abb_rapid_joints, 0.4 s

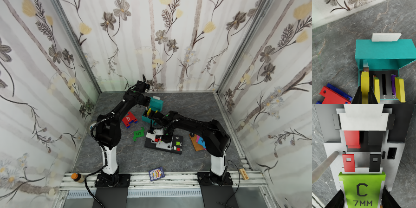R joints 49 112 87 -66 0 -29, 235 -29 85, -2 -1 -100, 98 -21 -2, 54. L joints -21 114 103 -46 3 1, 480 115 183, 49 -24 -84, -40 -91 2, 10. Camera -130 52 908, 63 -1 -78, -2 -100 0
T_ROB_R: MoveAbsJ [49.4,111.5,86.7,-65.8,-0.4,-28.8], vmax, fine, tool0;
T_ROB_R: g_MoveTo 53.7;
T_ROB_L: MoveAbsJ [-20.5,114.3,103.3,-45.5,3.1,0.8], vmax, fine, tool0;
T_ROB_L: g_MoveTo 10.2;

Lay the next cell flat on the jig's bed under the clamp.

T_ROB_R: MoveAbsJ [49.3,110.2,87.0,-66.0,-0.3,-28.5], vmax, fine, tool0;
T_ROB_R: g_MoveTo 47.9;
T_ROB_L: g_MoveTo 2.8;
